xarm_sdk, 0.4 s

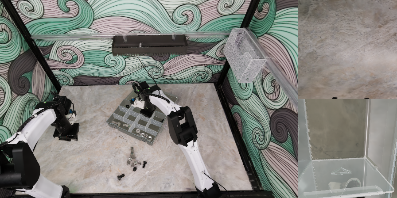R 469 -57 31, 18 10 -98, 87 -47 11, 26. L 271 311 117, -2 0 -100, 5 -100 0, 31. Camera -131 -66 881, 65 0 -76, -2 -100 -2
right.set_servo_cartesian([469.1, -56.9, 31.4, 173.4, -9.9, 62.8])
right.set_gripper_position(234)
left.set_servo_cartesian([271.0, 310.9, 116.7, -179.8, 1.0, 2.6])
left.set_gripper_position(283)

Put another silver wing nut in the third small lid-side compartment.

right.set_servo_cartesian([468.2, -58.2, 38.4, 173.6, -9.8, 62.6])
right.set_gripper_position(227)
left.set_servo_cartesian([271.0, 310.9, 116.7, -179.9, 1.0, 2.7])
left.set_gripper_position(275)
